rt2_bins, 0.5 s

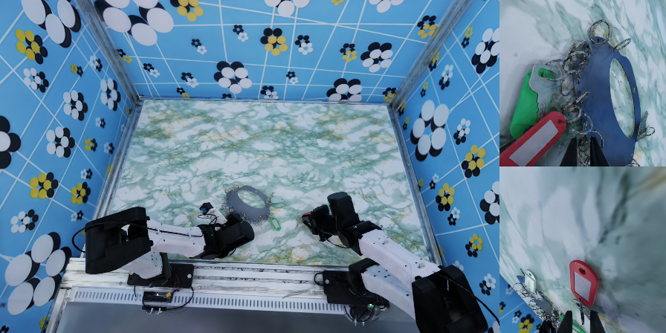R 197 -160 22, 38 52 -77, -73 -35 -59, 14. L 193 81 23, 72 -17 -67, 47 -59 65, 11. Camera -115 12 918, 50 3 -87, 5 -100 -1

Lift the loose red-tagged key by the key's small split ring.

0 128 128 128 129 129 128 221 128 128 129 128 128 128 227
